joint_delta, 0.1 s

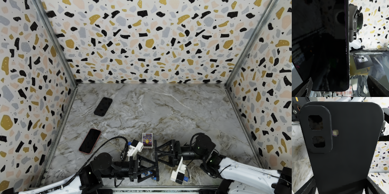R joints 47 63 18 40 -46 -88, 123 -1 218, -3 100 -5, 6 5 100, 74. L joints -61 36 13 23 28 -91, 55 24 244, 0 -100 2, 0 2 100, 86. Camera -138 62 889, 65 -1 -76, 0 -100 1

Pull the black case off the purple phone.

R496498512519506495476 L501498500483497500501
